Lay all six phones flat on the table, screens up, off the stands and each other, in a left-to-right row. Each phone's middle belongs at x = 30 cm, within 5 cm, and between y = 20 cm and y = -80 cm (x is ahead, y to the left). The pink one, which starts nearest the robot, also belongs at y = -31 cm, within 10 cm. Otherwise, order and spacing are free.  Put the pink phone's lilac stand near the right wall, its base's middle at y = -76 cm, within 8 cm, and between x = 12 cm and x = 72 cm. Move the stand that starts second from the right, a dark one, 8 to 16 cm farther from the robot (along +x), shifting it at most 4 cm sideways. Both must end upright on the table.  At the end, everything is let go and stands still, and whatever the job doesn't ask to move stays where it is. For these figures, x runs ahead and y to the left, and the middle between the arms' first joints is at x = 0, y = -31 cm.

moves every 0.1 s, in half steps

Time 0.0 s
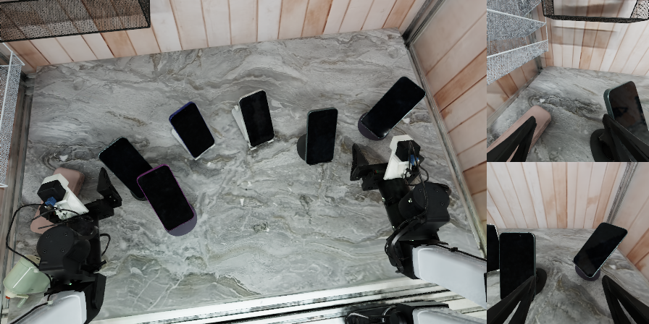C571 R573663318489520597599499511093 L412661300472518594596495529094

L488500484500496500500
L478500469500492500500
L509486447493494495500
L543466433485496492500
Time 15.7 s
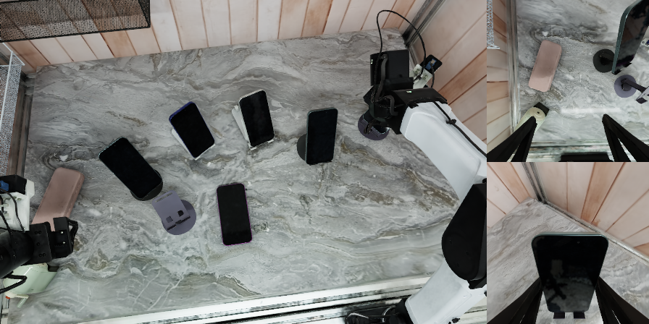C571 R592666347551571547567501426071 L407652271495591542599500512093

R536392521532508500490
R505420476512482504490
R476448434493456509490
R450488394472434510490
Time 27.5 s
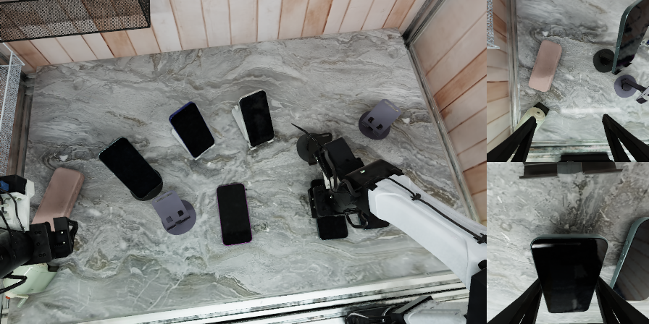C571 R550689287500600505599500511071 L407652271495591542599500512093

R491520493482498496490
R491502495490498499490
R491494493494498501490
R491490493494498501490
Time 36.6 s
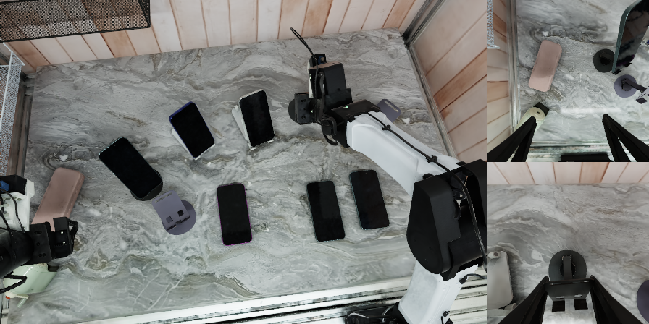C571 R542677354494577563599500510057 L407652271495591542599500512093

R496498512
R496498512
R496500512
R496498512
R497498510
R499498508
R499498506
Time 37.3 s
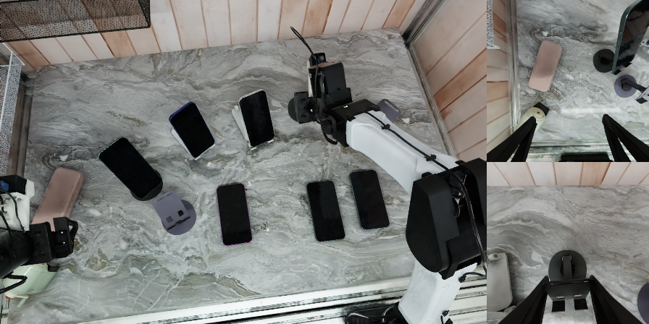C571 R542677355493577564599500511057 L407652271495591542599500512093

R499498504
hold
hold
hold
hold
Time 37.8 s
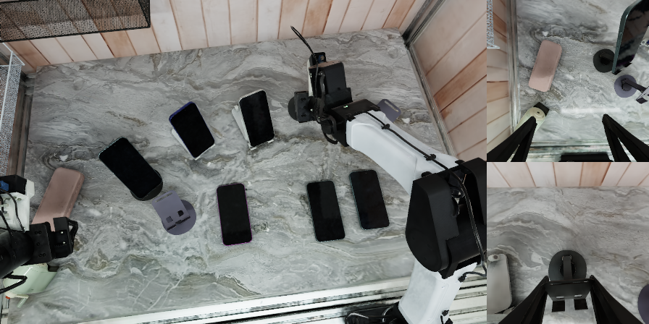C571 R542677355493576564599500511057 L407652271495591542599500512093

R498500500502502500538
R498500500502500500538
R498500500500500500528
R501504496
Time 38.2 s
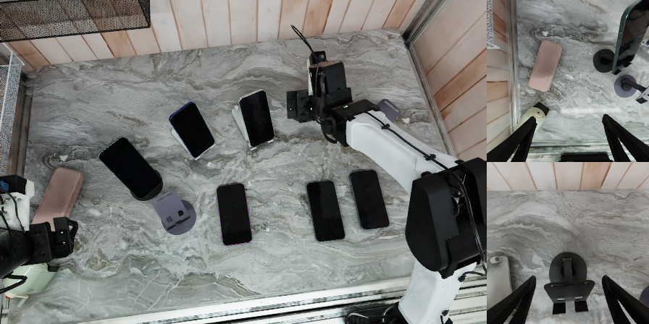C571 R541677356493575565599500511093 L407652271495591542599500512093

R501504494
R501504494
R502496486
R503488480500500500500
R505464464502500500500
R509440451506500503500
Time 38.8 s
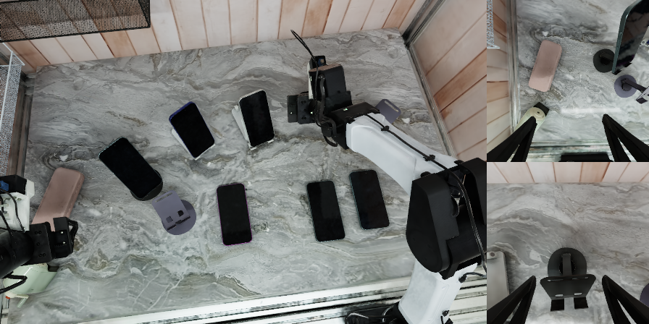C571 R542679353493577563599500511093 L407652271495591542599500512093

R490394440521492507500
R467364433535486511500
R423390423541472512500
R389428423543464510500
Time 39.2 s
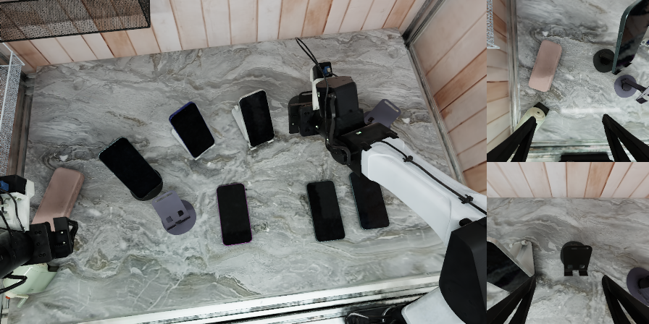C571 R537665341485568571598502518093 L407652271495591542599500512093

R379480411532460504500
R380510401522458501500
R398510432516466500500
R410498466516474502500
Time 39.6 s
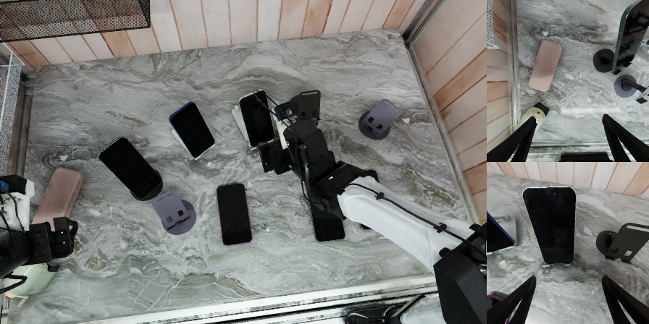C571 R519672325470566569592501539093 L407652271495591542599500512093

R436480508518486504500
R460486525512494504500
R478486527510498501500
R487476520510500503500
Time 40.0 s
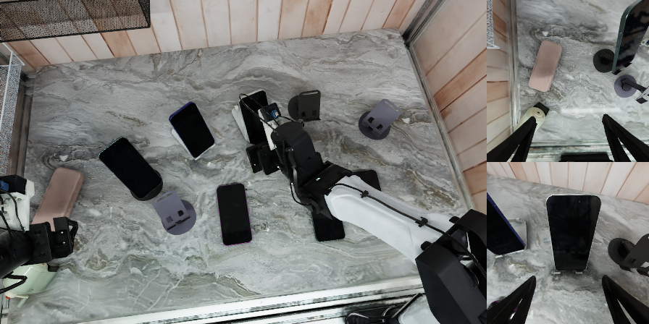C571 R513673327467563570591500543093 L407652271495591542599500512093

R492476513510500501500
R495480509508500501500
R495480509508500501500
R495480509508500501500
R495482509506500501500
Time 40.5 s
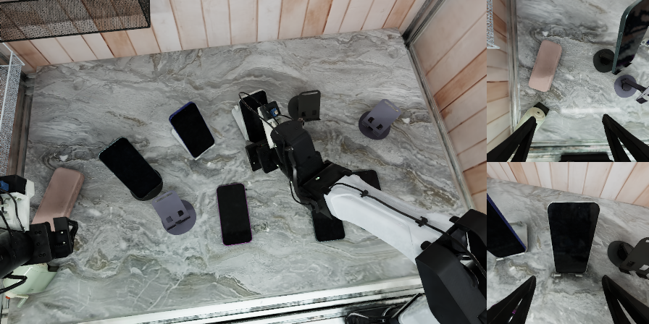C571 R512671327467562571591500542093 L407652271495591542599500512093

R495486505
R498492502
hold
hold
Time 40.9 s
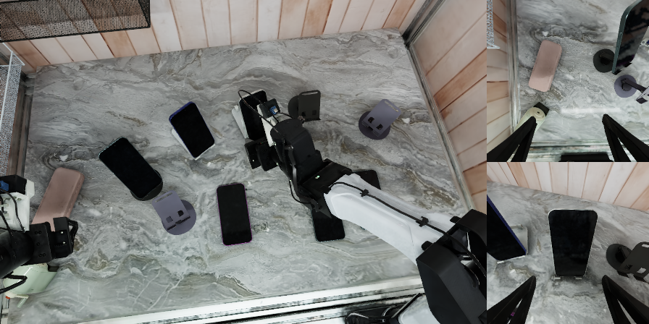C571 R512670328467561572591500542093 L407652271495591542599500512093

hold
R494498515502500500500
R492496531504502503500
R485496550504504503500
R484502560504504503500
R486506557
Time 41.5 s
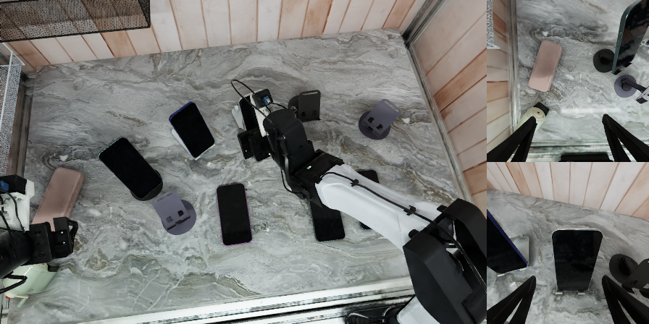C571 R507668335465558574590500543093 L407652271495591542599500512093

R491508549502504502500
R498508542
R499508538500504502500
R501508534
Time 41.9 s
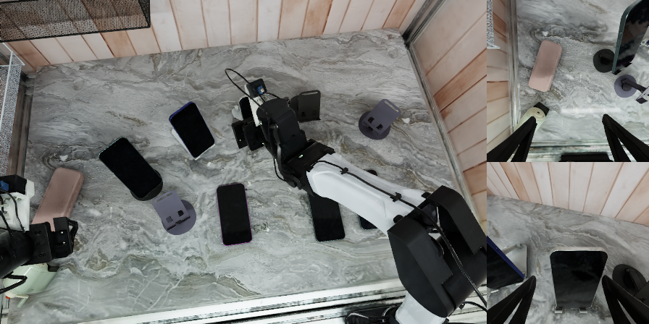C571 R504667341465556576591500542093 L407652271495591542599500512093

R502508531500504500500
R508512519
R510516513
R513518508
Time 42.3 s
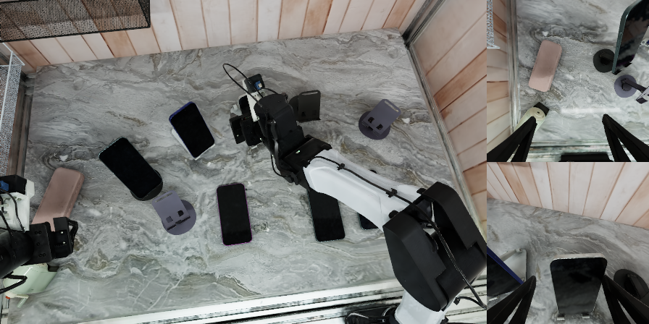C571 R503667343465554576591500541093 L407652271495591542599500512093

R513518508
R513518508
R513518508
R511516508
R507512505
hold
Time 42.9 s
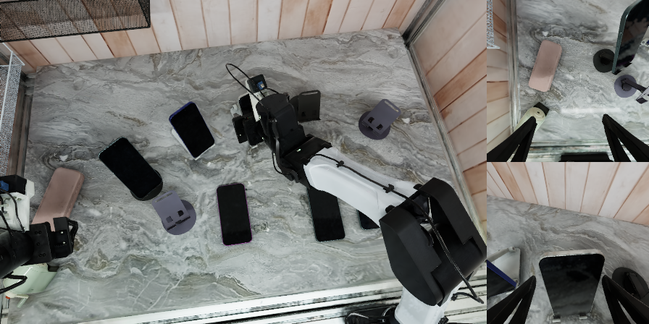C571 R505670344467556576592500540093 L407652271495591542599500512093

R498494500
R496494497
R498496498
R499498496
R499498496
R498498498
R498498498
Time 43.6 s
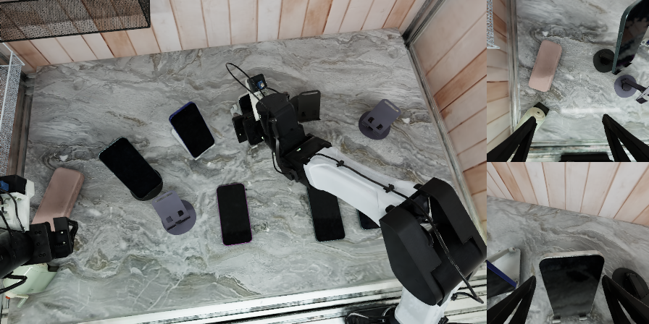C571 R505669344467556576592500540093 L407652271495591542599500512093

R498496498
R498496498
R498496498
R498496500
R500496500502500502460
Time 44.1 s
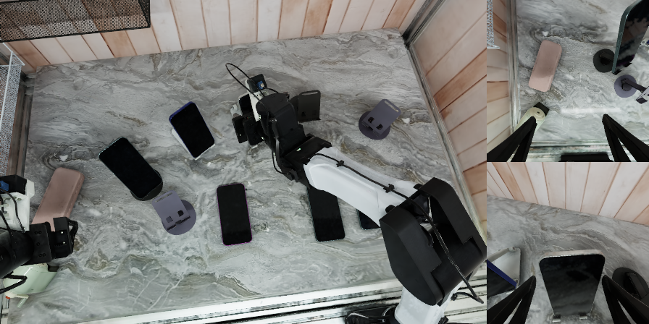C571 R505670344467556576592500540084 L407652271495591542599500512093

R500496500502500502460
R500496500502500502472
R500496500502500502476
R500496500502500500476
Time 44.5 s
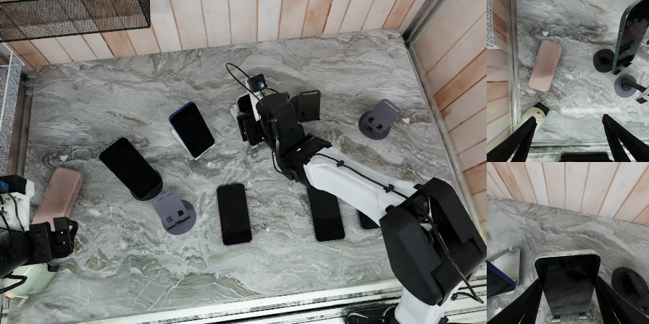C571 R505669344467556576592500540072 L407652271495591542599500512093

R500496500502500500476
R495466509509500507490
R489436519518500513490
R487416524522502515490
R486400528526502518490
R488370529530502520490
R488342531533502523490
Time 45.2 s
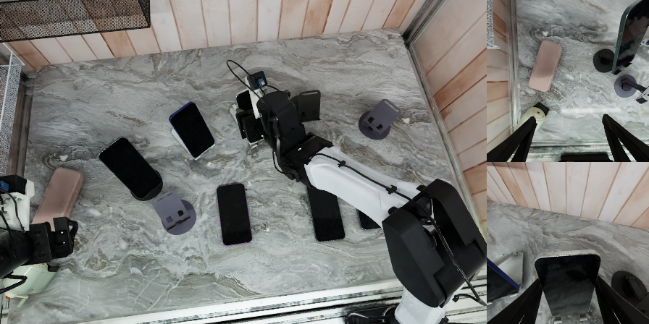C571 R504665345465552578592501540072 L407652271495591542599500512093

R508392473498510512490
R528456415464516501490
R549528357427522488490
R558586320404524479490
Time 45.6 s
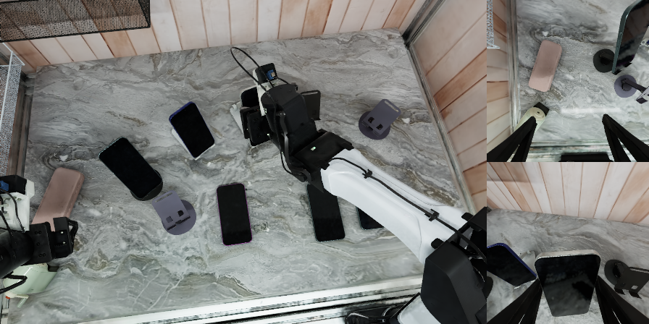C571 R507655338467558575593507535072 L407652271495591542599500512093

R563616299391524473490
R570620291387524471490
R560594308399522474490
R547568329412520478490
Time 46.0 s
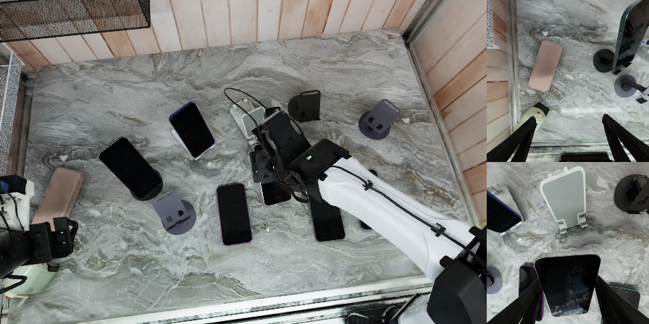C571 R516672307484593534598510520072 L407652271495591542599500512093

R532562369430514479490
R526572399442510478490
R521588432453506476490
R519600450459504472490
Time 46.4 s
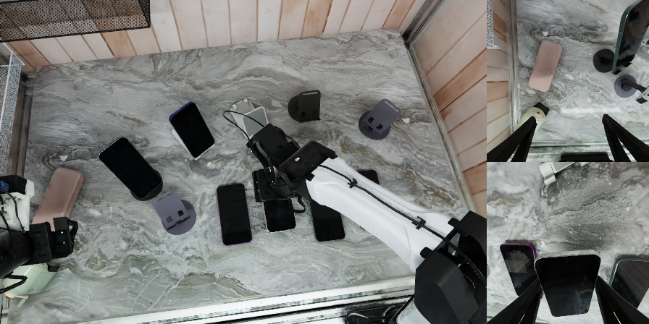C571 R518682296492599511599507513072 L407652271495591542599500512093

R515580464469502478490
R512554471476500483490
R511526475483500488490
R509514479487500490490
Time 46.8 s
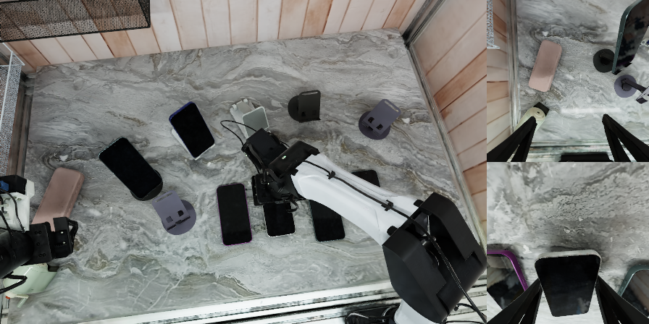C571 R518689294496600505599503512072 L407652271495591542599500512093

R511512477487500490490
R511514477487500488490
R513514478487498488490
R513514478487498488490
R513514476487498490490
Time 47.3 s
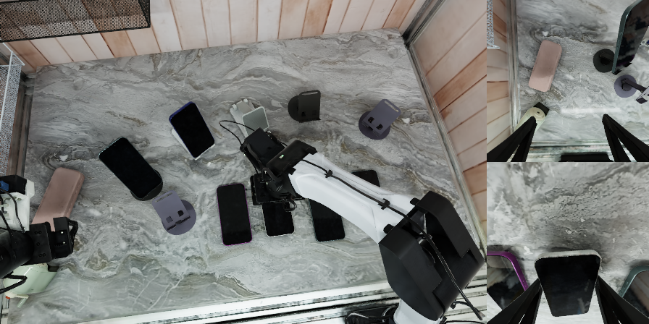C571 R518689295497600504599503512072 L407652271495591542599500512093

R513510478489500490490
R510504485493500495490
R505500493
hold
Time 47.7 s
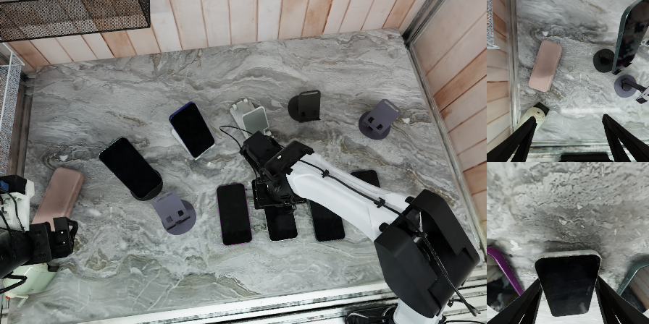C571 R519690292501600499599499512072 L407652271495591542599500512093

hold
hold
hold
R500500502502500500523
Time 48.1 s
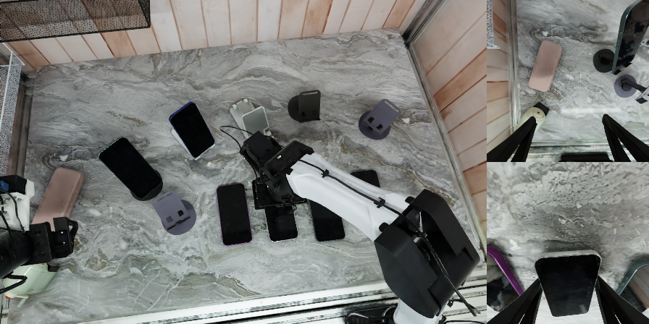C571 R520690292501600499599499512073 L407652271495591542599500512093

R500500502502500500523
R500500502502500500519
hold
hold
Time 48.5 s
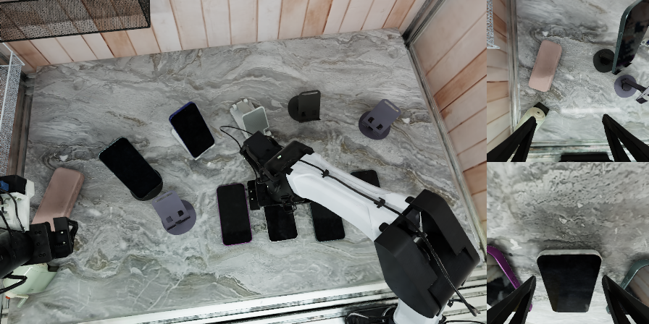C571 R519690291501600499599499512093 L407652271495591542599500512093

hold
R500488502504500503500
R500476502505500505500
R496446501513500510500
R494416501520498517500
R455402490532492518500
R416402479540484515500
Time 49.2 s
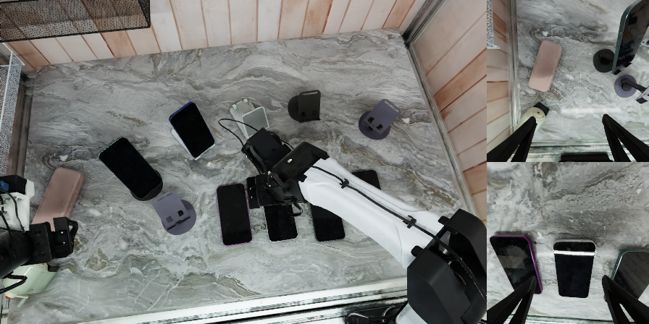C571 R516679291493599509599505515093 L407652271495591542599500512093

R383422466545476510500
R369430470548474506500
R363426480549474509500
R361424483549474511500
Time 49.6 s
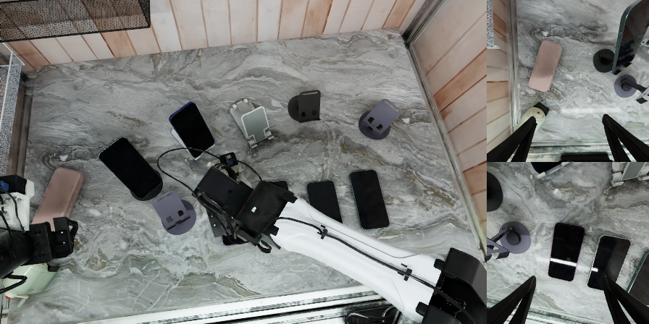C571 R494668282485595527594505535093 L407652271495591542599500512093

R358436475545472510500
R359450467539472509500
R370474479531478508500
R379488496525484507500
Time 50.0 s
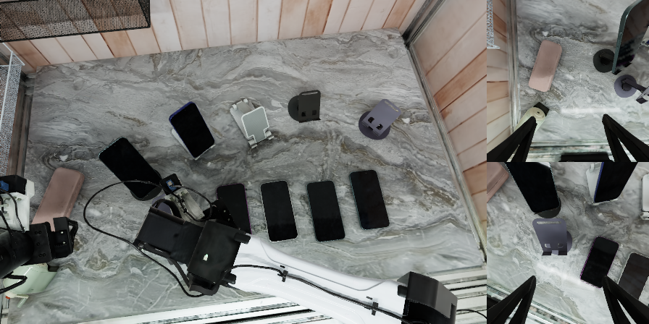C571 R474661274475589537587504549093 L407652271495591542599500512093

R420506522518494504500
R453516534514500500500
R482510530510502499500
R487498524510502501500
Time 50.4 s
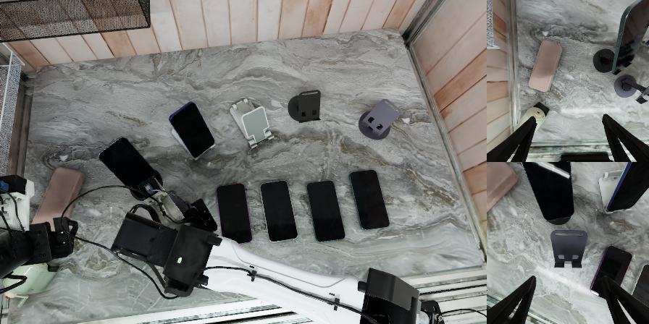C571 R464664275474588540585502552093 L407652271495591542599500512093

R491492521508502503500
R491492521508502503500
R493496519508502503500
R494496517508500501500
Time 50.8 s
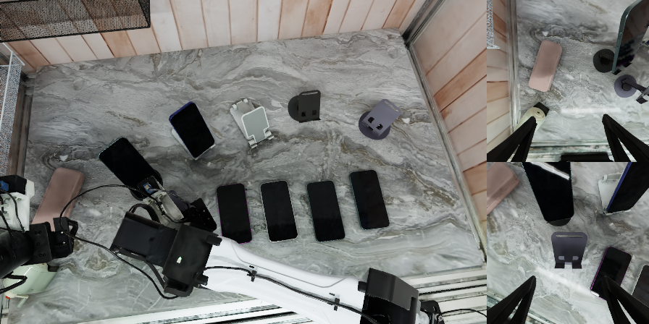C571 R464664275473587541586502552093 L407652271495591542599500512093

R492496515508500501500
R492498511
R495498507
R497498506
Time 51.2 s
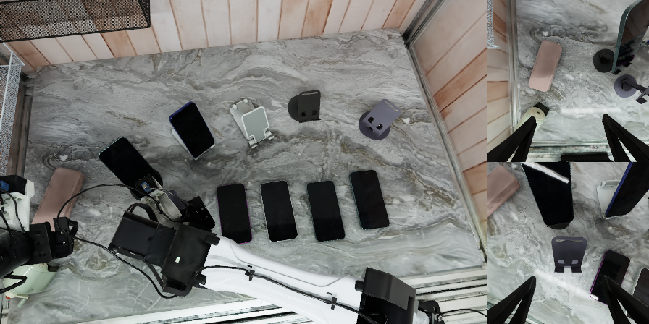C571 R463664276473586543585500552093 L407652271495591542599500512093

hold
hold
hold
R492510511498502502500
R481518524498504502500
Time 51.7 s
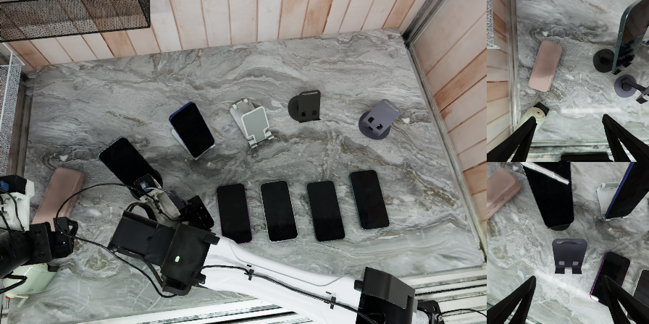C571 R462664278473586544586501552093 L407652271495591542599500512093

R473528535500506502500
R473534539498506500500
R479532534498506500500
R482524530
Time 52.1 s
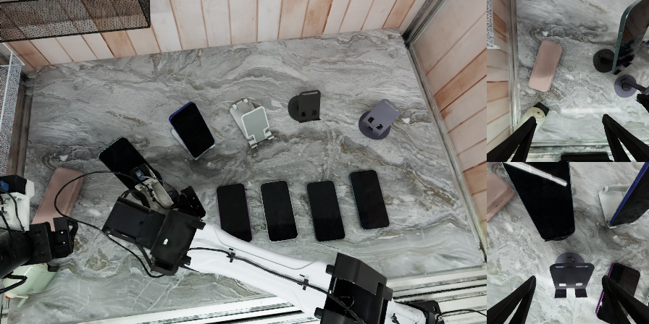C571 R457669284474585545587501549093 L407652271495591542599500512093

R491516523498504500500
R494512517
R499508508
R502506502
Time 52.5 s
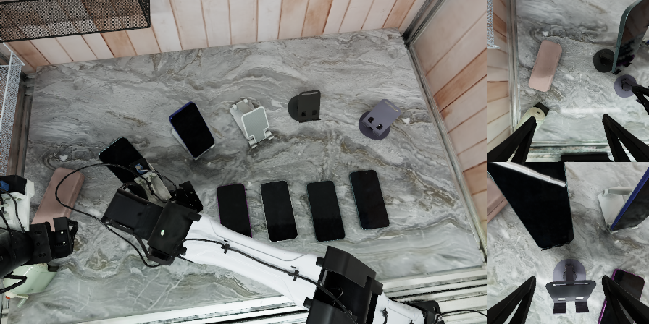C571 R456671287474585546588501547093 L407652271495591542599500512093

R502504498
R503504496
R504504497
R504506497
R504506497
R504504497
R505504495
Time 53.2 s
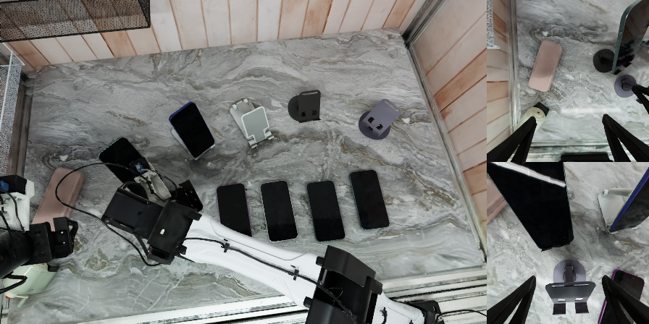C571 R456671288474585546588501547093 L407652271495591542599500512093

R503504494
R503504496
R501502496
hold
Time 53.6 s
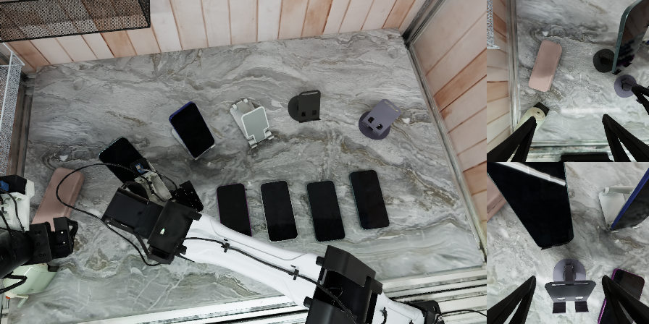C571 R456671287475586545588501548093 L407652271495591542599500512093

hold
hold
hold
R500500500500502500460
R500502500500502500460
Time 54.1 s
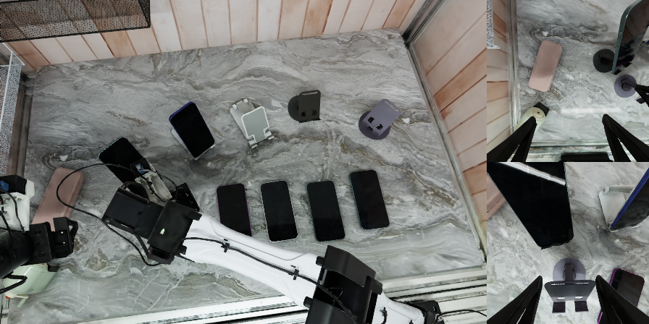C571 R456671287475586545588501548066 L407652271495591542599500512093

R500500500500502500460
R500500500502502502477
R500500500502500500477
R500500500502500500477
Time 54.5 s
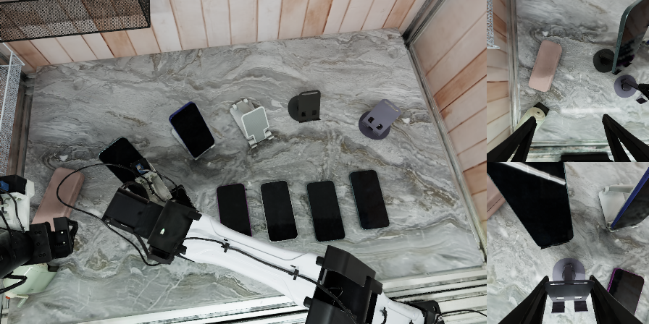C571 R456671287475586545588501548057 L407652271495591542599500512093

R500482500502502502490
R500462502501502504490
R516434502
R530406502
R574402490503504504490
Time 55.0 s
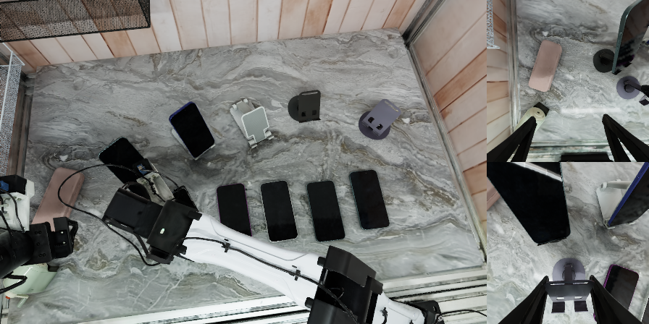C571 R458671286478587544588499547057 L407652271495591542599500512093

R616394481505508509490
R653402474507510511490
R655414476508512517490
R649434490510514519490
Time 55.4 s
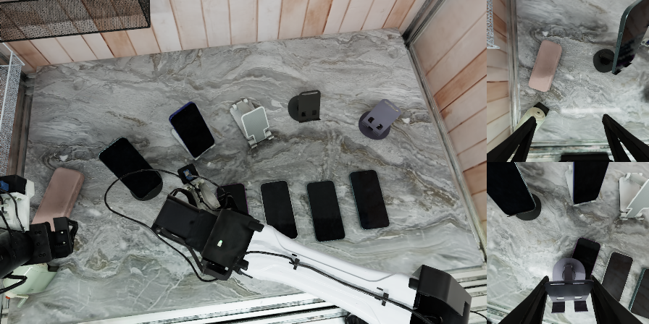C571 R486662280483589542590496544057 L407652271495591542599500512093

R648450498510514517490
R648458510510510515490
R649460516508508513490
R646464522508502513490
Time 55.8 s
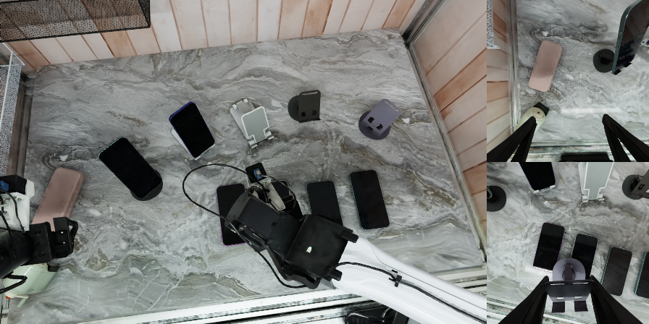C571 R514660280485588544593498536057 L407652271495591542599500512093

R642468523507496511490
R638474526507490509490
R633476530507486509490
R630478536509484507490
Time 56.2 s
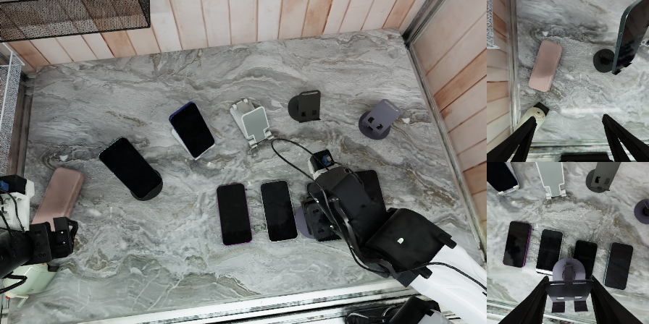C571 R541658285485588545595501530057 L407652271495591542599500512093

R630478540509484507490
R629478545511484506490
R631480548511484506490
R633482548514486504490
